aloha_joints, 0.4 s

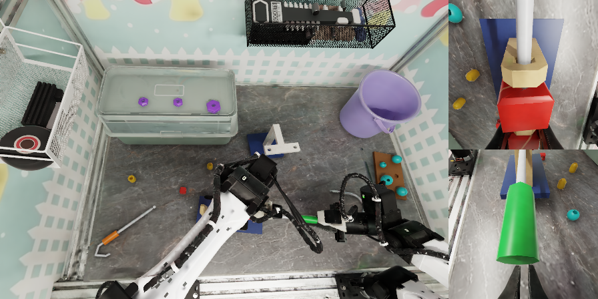R joints 15 64 24 -20 -49 -53, 182 -125 82, 11 81 -58, 99 -13 0, 7. L joints -42 93 78 -75 1 56, 211 113 130, -1 -1 -100, -99 13 0, 26. Camera 127 179 750, 40 -8 -91, -4 -100 7
[-0.740, 1.621, 1.364, -1.317, 0.015, 0.984, 0.28, 0.271, 1.124, 0.423, -0.351, -0.857, -0.917, 0.07]

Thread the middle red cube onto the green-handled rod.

[-0.738, 1.629, 1.360, -1.306, 0.000, 0.986, 0.00, 0.271, 1.124, 0.424, -0.351, -0.857, -0.917, 0.07]
